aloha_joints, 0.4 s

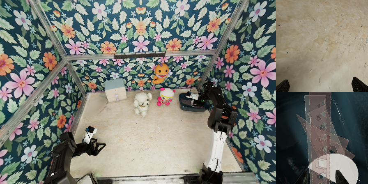R joints -19 142 128 -60 -14 -76, 528 -449 47, 32 14 -94, 82 -53 21, 40. L joints 33 67 35 -52 49 53, 214 295 91, 45 -60 -66, -48 -79 38, 91. Camera -47 37 824, 69 0 -73, -3 -100 -3
[0.573, 1.172, 0.604, -0.911, 0.855, 0.927, 0.99, -0.327, 2.474, 2.235, -1.051, -0.241, -1.333, 0.44]

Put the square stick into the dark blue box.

[0.573, 1.172, 0.604, -0.911, 0.855, 0.927, 1.00, -0.295, 2.167, 2.057, -1.112, -0.218, -1.382, 0.43]
